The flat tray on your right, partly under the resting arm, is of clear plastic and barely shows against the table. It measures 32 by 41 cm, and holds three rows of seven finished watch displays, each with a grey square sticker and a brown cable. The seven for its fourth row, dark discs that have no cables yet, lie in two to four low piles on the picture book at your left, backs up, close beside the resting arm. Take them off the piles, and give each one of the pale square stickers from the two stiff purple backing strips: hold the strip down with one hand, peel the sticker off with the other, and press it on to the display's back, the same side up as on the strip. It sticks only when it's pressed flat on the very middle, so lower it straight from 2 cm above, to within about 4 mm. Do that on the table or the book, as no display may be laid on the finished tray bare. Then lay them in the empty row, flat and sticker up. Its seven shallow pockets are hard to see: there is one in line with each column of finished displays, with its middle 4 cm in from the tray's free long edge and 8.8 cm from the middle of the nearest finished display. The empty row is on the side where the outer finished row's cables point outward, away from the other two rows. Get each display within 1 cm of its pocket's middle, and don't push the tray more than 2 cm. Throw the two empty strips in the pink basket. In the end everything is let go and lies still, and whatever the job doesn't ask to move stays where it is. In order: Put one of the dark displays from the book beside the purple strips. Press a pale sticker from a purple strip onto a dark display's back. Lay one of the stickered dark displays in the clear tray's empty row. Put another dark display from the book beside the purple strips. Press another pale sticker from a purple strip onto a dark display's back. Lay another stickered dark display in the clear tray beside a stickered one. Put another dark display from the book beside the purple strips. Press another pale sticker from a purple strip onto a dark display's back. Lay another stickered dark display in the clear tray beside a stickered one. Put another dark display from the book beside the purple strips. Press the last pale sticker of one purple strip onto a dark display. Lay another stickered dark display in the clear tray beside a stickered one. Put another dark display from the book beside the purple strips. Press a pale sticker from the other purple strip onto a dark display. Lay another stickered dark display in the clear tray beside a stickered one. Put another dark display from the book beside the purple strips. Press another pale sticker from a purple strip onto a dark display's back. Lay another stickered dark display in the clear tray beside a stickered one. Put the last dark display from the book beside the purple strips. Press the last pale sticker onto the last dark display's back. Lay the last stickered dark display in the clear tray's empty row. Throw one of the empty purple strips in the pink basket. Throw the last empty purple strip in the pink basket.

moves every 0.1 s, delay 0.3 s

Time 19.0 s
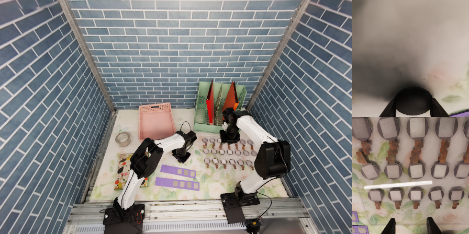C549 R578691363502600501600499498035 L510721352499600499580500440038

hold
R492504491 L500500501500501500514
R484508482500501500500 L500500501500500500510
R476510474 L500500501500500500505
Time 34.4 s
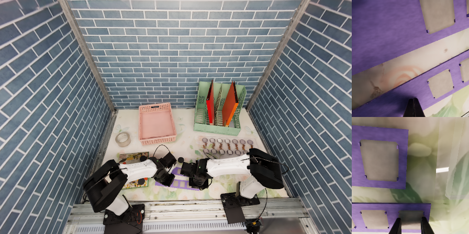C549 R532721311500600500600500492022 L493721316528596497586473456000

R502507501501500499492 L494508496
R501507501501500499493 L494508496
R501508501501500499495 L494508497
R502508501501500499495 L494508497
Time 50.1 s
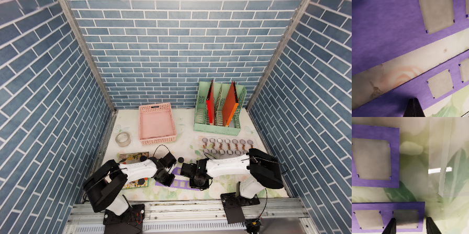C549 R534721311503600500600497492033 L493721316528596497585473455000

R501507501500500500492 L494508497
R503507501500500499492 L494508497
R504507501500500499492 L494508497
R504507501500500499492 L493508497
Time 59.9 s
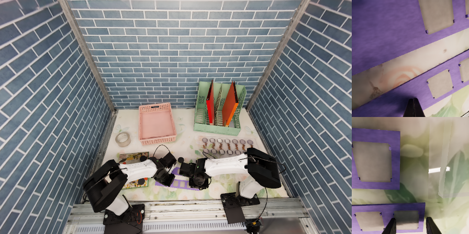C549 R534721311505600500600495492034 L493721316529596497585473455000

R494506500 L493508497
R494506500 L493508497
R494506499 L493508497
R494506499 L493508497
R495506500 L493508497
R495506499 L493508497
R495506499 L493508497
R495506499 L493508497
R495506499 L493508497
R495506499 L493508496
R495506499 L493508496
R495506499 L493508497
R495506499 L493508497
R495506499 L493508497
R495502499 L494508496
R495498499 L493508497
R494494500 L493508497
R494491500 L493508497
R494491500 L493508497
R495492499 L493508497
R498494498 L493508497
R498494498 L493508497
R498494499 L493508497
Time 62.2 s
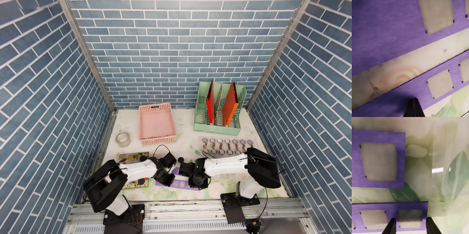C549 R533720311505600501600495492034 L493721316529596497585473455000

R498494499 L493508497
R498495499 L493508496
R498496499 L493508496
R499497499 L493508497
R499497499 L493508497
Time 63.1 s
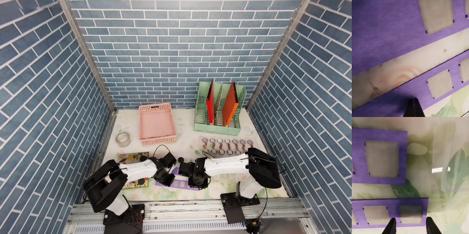C549 R532719311505600501600495492034 L493721316529596497585473455000

L493508496
R499503500 L493508497
R499506500 L493508497
R499507500 L493508497
R499510500 L493508496
R500512500 L493508496
R502514500 L493508497
R504516499 L493508497
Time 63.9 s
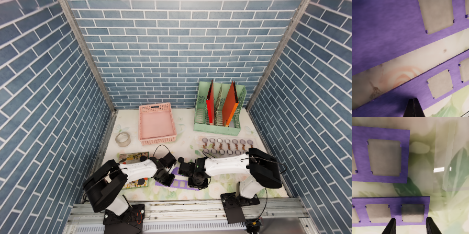C549 R532719311504600501600497492034 L493721316529596497585473455000

R505514499 L493508497
R505512499 L493508497
R504510499 L493508497
R505510499 L493508497
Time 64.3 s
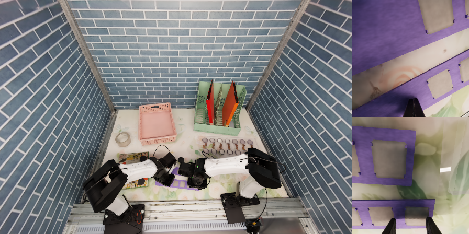C549 R531720311502600501600498492034 L493721316529596497585473455000

R505510499 L493508497
R506510499 L493508497
R505508499 L493508496
R506506499 L493508496
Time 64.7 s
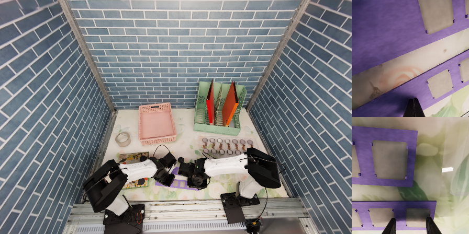C549 R531721311502600501600498492034 L493721316529596497585473455000

R506506499 L493508497
R505506499 L493508497
R505506499 L493508497
R506506499 L493508497
R505506499 L493508497
R505506499 L493508497
R506506499 L493508497
R506506499 L493508497
R505506499 L493508497
R505502499500500500500 L493508496
R503498500501500501500 L493508497
R503494500501500503500 L493508497
R501491500501500504500 L493508497
R502491500501500503500 L493508496
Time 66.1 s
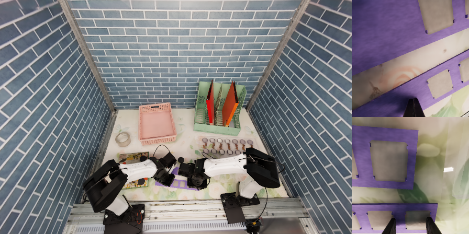C549 R531721311501600501600499492034 L493721316529596497585473455000

R500492501 L493508497
R499493501 L493508497
R499493501 L493508497
R499493501 L493508497
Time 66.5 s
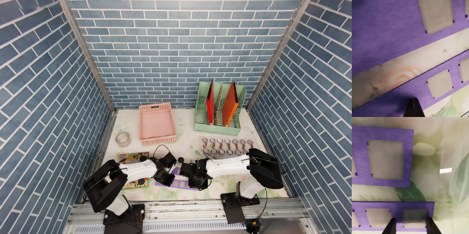C549 R531721311500600502600501492034 L493721316529596497585473455000

R499493501 L493508497
R499494501 L493508497
R499496501 L493508496
R499498501 L493508497
R499498501 L493508497
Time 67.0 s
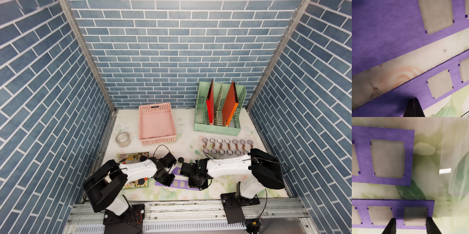C549 R531720311498600502600502492034 L493721316529596497585473455000

R499498501 L493508497
R498498501 L493508497
R497498501 L493508497
R497499501 L493508496
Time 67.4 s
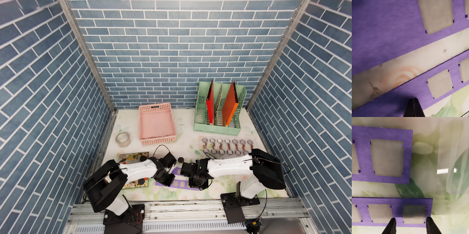C549 R532720311499600502600501492034 L493721316529596497585473455000

R497499501 L493508497
R497499501 L493508497
R498499501 L493508497
L493508497
L493508497
L493508497
R501503500500500499500 L493508497
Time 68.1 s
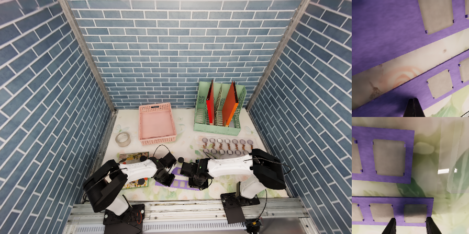C549 R531719311498600502600502492034 L493721316529596497585473455000

R502506499499500498500 L493508497
R502507499 L493508497
R503508499499500497500 L493508497
R504509499499500496500 L493508497
R504510499499500496500 L493508496
R504510499499500496500 L493508497
R504509499499500496500 L493508497
R504509499499500496500 L493508497
R503508499499500497500 L493508497
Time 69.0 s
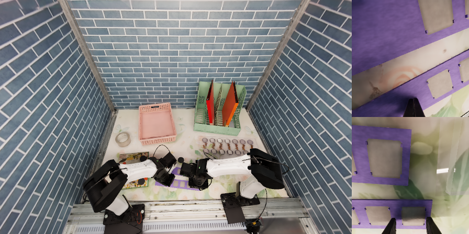C549 R532720311500600501600500492034 L493721316529596497585473455000

R503506499 L493508497
R502505500 L493508497
R502505499 L493508496
R502505499 L493508497
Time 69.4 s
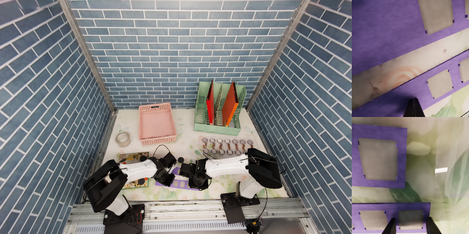C549 R532722311502600501600498492034 L493721316529596497585473455000

R502505499 L493508497
R502505500 L493508497
R502504500 L493508497
R502504499 L493508497
R501504499 L493508497
R502504499 L493508497
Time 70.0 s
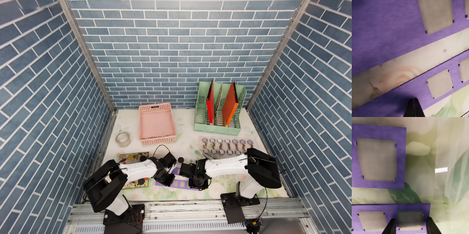C549 R532722311503600501600497492034 L493721316529596497585473455000

R502504500 L493508497
R502504500 L493508497
R502504499 L493508497
R501504499 L493508497
R501504499 L493508497
R502504500500500499495 L493508497
R502504500500500499495 L493508497
R502504500500500499492 L493508497
R504504499500500498492 L493508497
R504504499500500498492 L493508497
R505504499500500497492 L493508497
R505504500500500498492 L493508497
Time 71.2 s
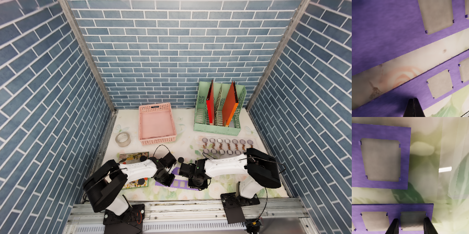C549 R532722311502600501600498492027 L493721316529596497585473455000

R505504500500500498495 L493508497
R505504500500500498495 L493508497
R505504499500500498506 L493508497
R505504499 L493508496
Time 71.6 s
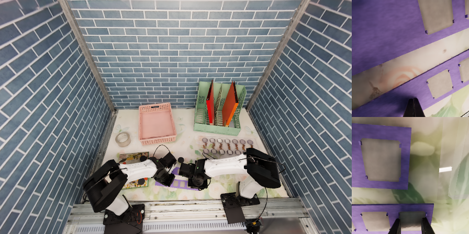C549 R532722311502600500600498492023 L493721316529596497585473455000

R504503499500500503500 L493508496
R504503500501500507500 L493508497
R504502499502500512500 L493508497
R503502499501500514500 L493508497
R503500499500500509500 L493508497
R502498499499500505500 L493508497
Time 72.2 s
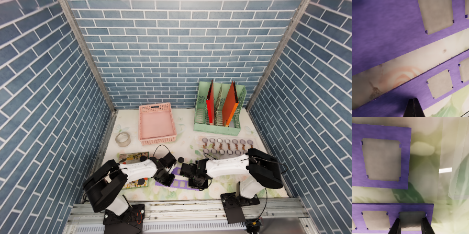C549 R532722311498600502600502492023 L493721316529596497585473455000

R502493499499499499500 L493508497
R502487499499499496500 L493508497
R502480499499499491500 L493508497
R500474499499499487500 L493508497
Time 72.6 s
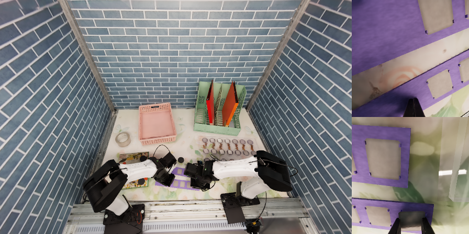C549 R532721311489599503599511492023 L493721316529596497585473455000

R504481499499500488500 L493508497
R510489498500500491500 L493508497
R515496498500500493500 L493508497
R512496499501500495500 L493508497
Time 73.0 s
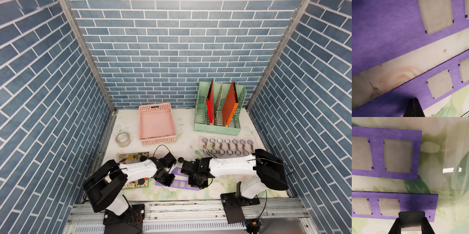C549 R529716311495600501600505492023 L493721316529596497585473455000

R508496500501500497500 L493508497
R506496500 L493508497
R504496500 L493508497
R501496501 L493508497
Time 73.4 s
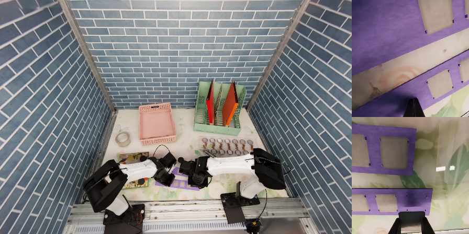C549 R531715311500600500600500492023 L493721316529596497585473455000

R499496501 L493508497
R498496501 L493508497
R497497500 L493508497
R497498500 L492508497
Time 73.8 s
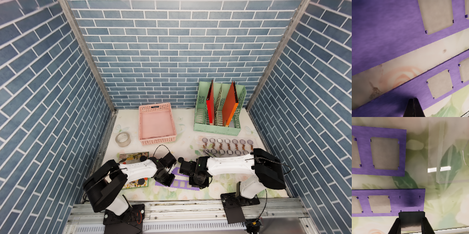C549 R533715311503600500600497492023 L493721316529596497585473455000

R498499500 L493508497
L493508497
L493508497
L493508497
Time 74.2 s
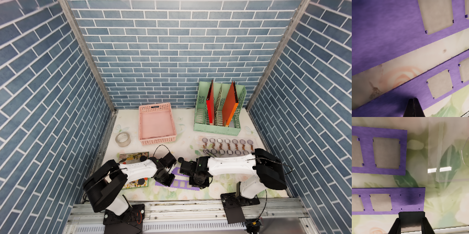C549 R532715311503600501600498492023 L493721316529596497585473455000

L495502498
L498495499
L498488500
L498482500
R493498512 L493473502502501502500
R487497523 L487466502503502503500
R482497534 L473471503504504505540
R484501538499497497500 L460480503504506507540
R486502537499495496500 L450490502503506509533
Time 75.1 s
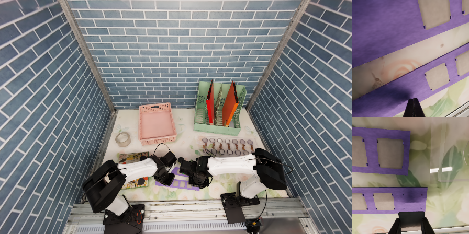C549 R531713312501600501600500492023 L493717316526596494586474456000

R487502537498495496500 L447495500503508510511
R488501537498495496500 L446497496503510511506
R488502537498495495500 L446498496503511511500
R489504534498495495500 L448498496503511511500
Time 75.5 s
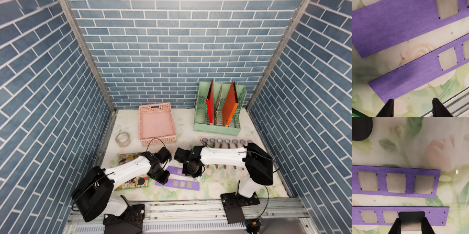C549 R522711325498600502600502490023 L483711317522598496586479454046

R492505530497495495500 L453499497503510510500
R496507525497495495500 L459499497502510509500
R499507520497496495500 L466499496502509508500
R500508515497496495500 L472499496502508506500
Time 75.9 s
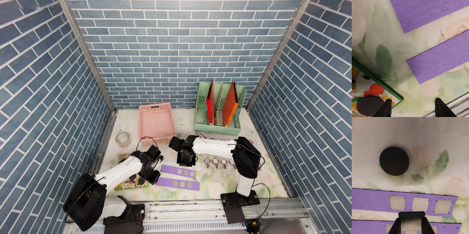C549 R515709338497600503600503492023 L469711318513599498585488449049

R501510511497497495500 L477500496502507505500
R502512510497498495500 L480502497502506504500
R503513508497498495500 L483503497501505504500
R504513508497498496500 L485503497501504504500
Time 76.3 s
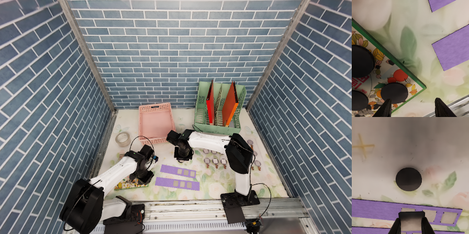C549 R511708345498600503600502495023 L460711318507600498583493444049

R503513508498498496500 L487502498502504503500
R503513509498499496500 L487502499502503503500
R502513508498499496500 L487502499502503502500
R504512506498499496500 L490500500503502502500
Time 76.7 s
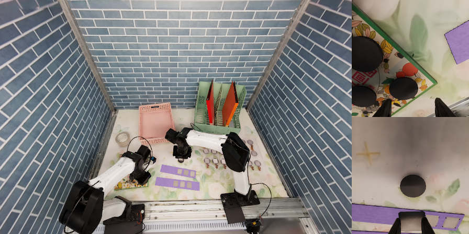C549 R510709348499600503600501496023 L456712318504600498581496442049

R506511503497499496500 L493499500503502501500
R506511502497499497500 L496499501503502501500
R506511501497499497500 L496499500502502501500
R506512501497499497500 L496499500
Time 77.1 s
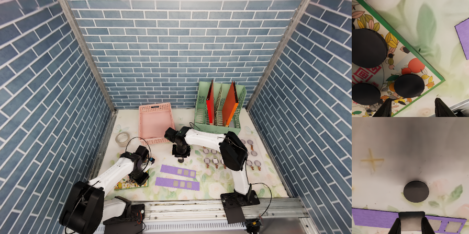C549 R509709350499600503600501496023 L453713317502600498581497441049

R505511500497499497500 L496499500
R505510500498500497500 L497499500
R503506499 L498499500
R502502499
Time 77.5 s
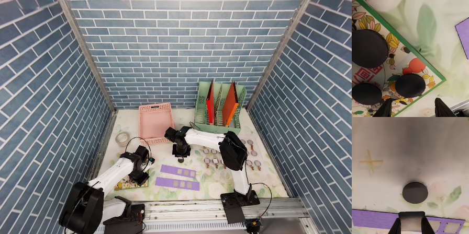C549 R510710350500600502600500496023 L453713317502600498580498440049

R501501499
R501501499
hold
hold
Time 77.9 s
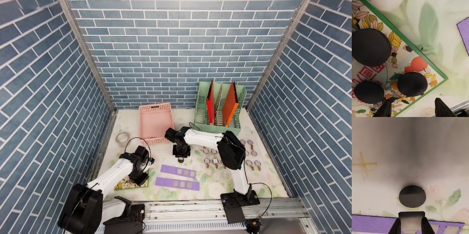C549 R510712350501600501600499497023 L452712317501600500579499439049

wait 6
R501505500 L500509500
R501509500 L499516500
R501510500 L500517500
R499512502 L501513503
R497512503 L502509505
R497509504 L502507506
R497509504 L502507504
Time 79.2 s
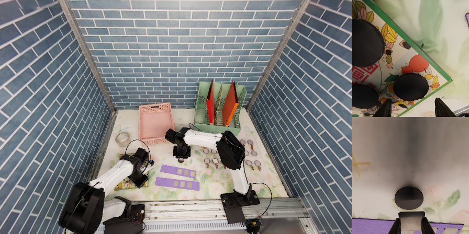C549 R511714350503600500600497497023 L451716315500600498580498440049

R497508504 L501506503
R497509504 L501506502
R498510503 L501505502
R497510503 L501504502
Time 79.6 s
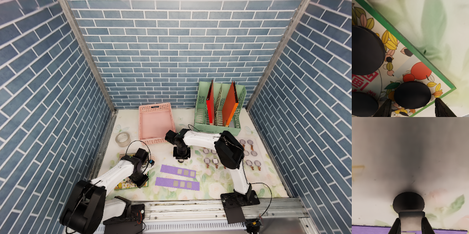C549 R511717350503600500600497497023 L452718317501600499580499439049

R497508503 L501503501
R497505504 L501502501
R497503503 L500502500
R498502503
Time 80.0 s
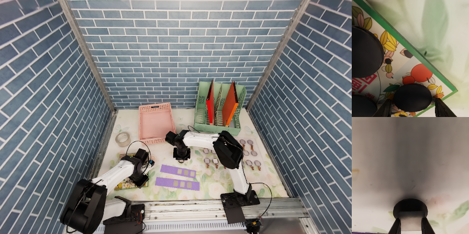C549 R511719350503600500600497497023 L452719317501600499580499439049

R498502503
R498502503
R498501502
R499501502
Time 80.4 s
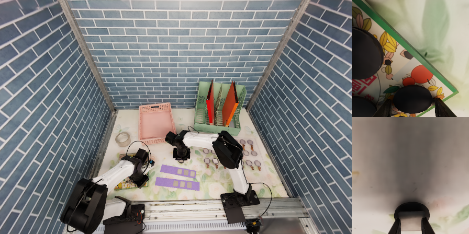C549 R511720350503600500600497497023 L452719317501600499580499439049

hold
hold
hold
hold
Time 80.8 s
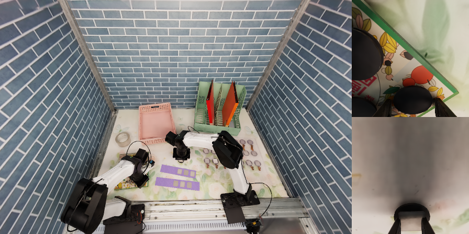C549 R511720350502600501600498496023 L452719317501600499579499439049

hold
R501503499499499499500
R502505498
R502507498498499498500
R502507498
R502506498 L500500501500500500495
R502506498 L500500501500500500495
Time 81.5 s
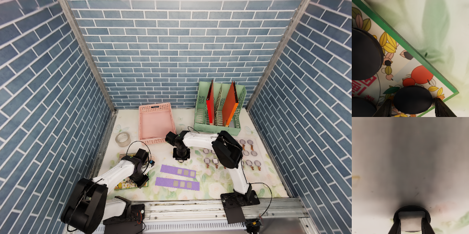C549 R511721350502600501600498497023 L452719317501600499579499439049

R502506498 L500500500500500500492
R502506499 L501500500501500500492
R502506499 L501500500501500500492
R502505498 L501500500500500500492
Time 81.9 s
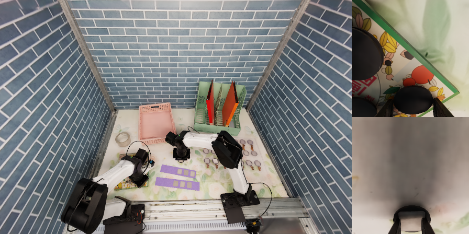C549 R511721350502600501600498497023 L452719317501600499579499439043

R501505498 L500500500500500500492
R502505498 L500500500500500500495
R502505498 L501500500500500500506
R502505498
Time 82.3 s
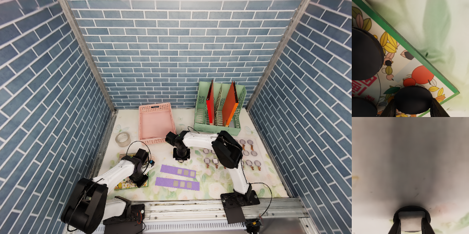C549 R511721350502600500600498497023 L452719317501600499579499439038

R502505498
R501502499 L500497500
R501498499 L500493500
R501491499 L500483501
R500485499500500500500 L501473502
R500478500 L501467504
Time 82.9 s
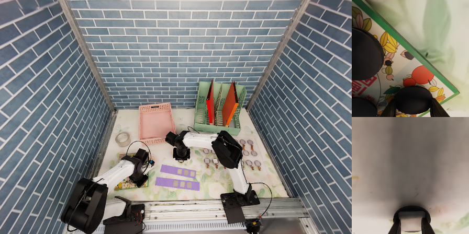C549 R511721350502600500600498497023 L452719317501600499579499439038

R499471500 L501468503
R497472501 L499478499
R496475502502500503500 L499487496
R497479502502500503500 L499492497
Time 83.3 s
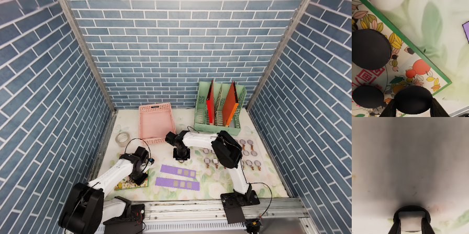C549 R512721350504600499600496497023 L452713318501600501579499439038

R497480502502500503500 L500493500
R497480502502501503500 L501493502
R496480502502501503500 L502493503
R495481502503500504500 L502494503
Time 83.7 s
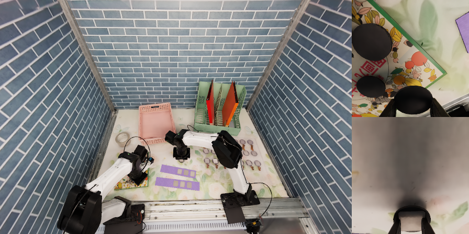C549 R512719350505600499600495497023 L452711317501600498580499439038

R494482503503500504500 L501496503
R496487502502500503500 L500498501
R497494501
hold
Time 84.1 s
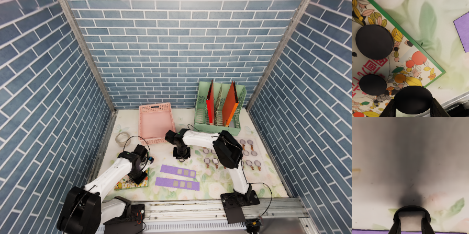C549 R512717350504600499600496497023 L452709317501600499579499439038

R500502499
R500502499
R500502499
R500502499
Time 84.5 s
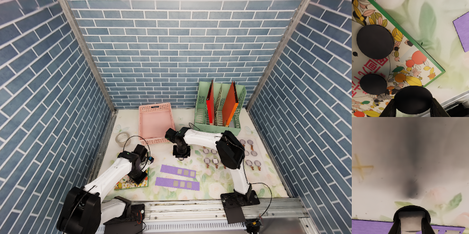C549 R511714351502600501600498497023 L452709317501600499579499439038

R500502499
R500502499
R500502500
R500502500
R500502500
R513501492 L513500508
R526501485 L525500515
R537498478 L536501521
R537493480 L538503522
R534492484503499504500 L538503523500496500500
R524496489502499503500 L528503518501496499500
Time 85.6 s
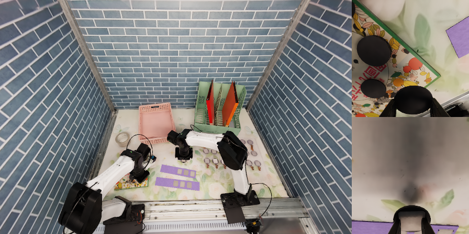C549 R516715347505600499600495497023 L456708320500600499578499438038

R525498488502499503500 L529504517500496499500
R528499486501498502500 L531504518500496500500
R537498481 L538504520
R527497487 L529505514
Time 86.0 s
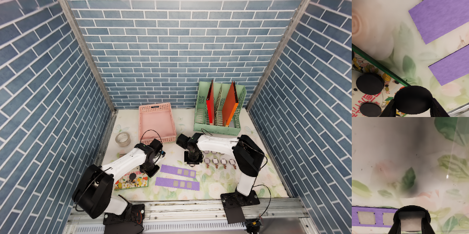C549 R528713340504600500600496497023 L467708327501600500578500438038

R527498486 L528505514
R531500484 L529505515498497500500
R539500479 L535506518
R530499484 L527506513
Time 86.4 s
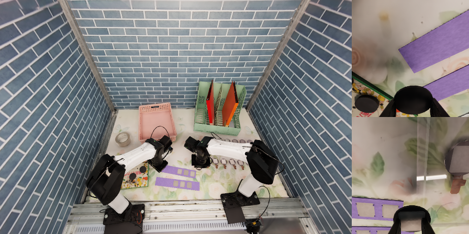C549 R538712335503600500600497497023 L478708334501600501579500438038

R522508487 L527506511
R517518489 L529507511497499502500
R517525490 L535507515497499502500
R510518495 L527509509497499502500
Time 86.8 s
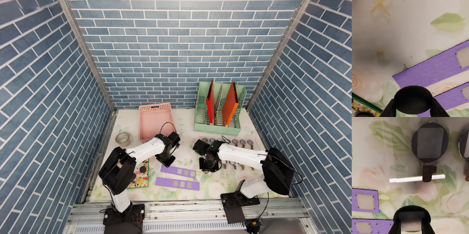C549 R547711330501600502600499497023 L489708341502600503579500439038

R503512500502498503500 L525510509497498502500
R498508503502498503500 L525511510496498503500
R498508503502499503500 L529512513496499503500
R499508502 L525513509496499503500
